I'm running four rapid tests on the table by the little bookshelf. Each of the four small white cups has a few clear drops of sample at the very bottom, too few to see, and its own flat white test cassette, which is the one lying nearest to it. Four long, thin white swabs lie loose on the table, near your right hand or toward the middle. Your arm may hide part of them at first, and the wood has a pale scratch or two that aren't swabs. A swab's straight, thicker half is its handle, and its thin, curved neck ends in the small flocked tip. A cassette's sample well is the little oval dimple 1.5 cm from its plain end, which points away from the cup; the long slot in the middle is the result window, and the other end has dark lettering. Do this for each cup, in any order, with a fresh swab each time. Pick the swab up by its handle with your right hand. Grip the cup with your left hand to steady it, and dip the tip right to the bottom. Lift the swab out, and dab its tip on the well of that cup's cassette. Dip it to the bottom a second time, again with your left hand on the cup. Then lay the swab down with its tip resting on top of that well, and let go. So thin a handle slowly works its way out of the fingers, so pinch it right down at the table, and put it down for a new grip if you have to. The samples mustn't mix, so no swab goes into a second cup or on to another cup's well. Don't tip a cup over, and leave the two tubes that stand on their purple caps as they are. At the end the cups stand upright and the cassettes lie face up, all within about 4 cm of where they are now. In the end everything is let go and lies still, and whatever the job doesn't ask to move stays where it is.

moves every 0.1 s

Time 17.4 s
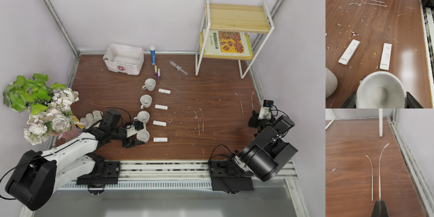C561 R619695357508545589600500491001 L479702328577563512515500401062

R500502499
R500503499
R499503499
R500502499
R500502499
R499502499
R500502499
R494503500498499501500
R488504500497498502500
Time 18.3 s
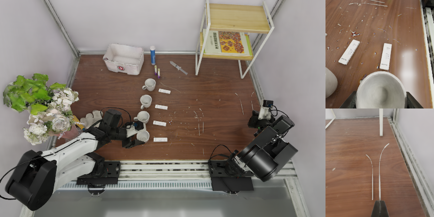C561 R618696357507546588600500491001 L479702328577563512515500401062

R475507500493496503500
R465509500490494504500
R457514497486493505500
R456520493482495507500
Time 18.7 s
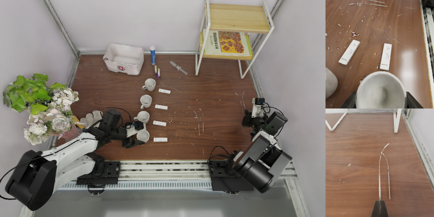C561 R607696358498552585600501501001 L479702328577563512515501401062

R467520491483497506500
R468517490483498506500
R467513490483497505500
R470509492486497504500
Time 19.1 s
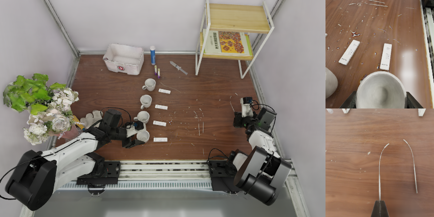C561 R595700357489563576599506510001 L479702328577563512515501401062

R469506492487497504500
R466505490486496504500
R467503491487496504500
R466500489487495504500
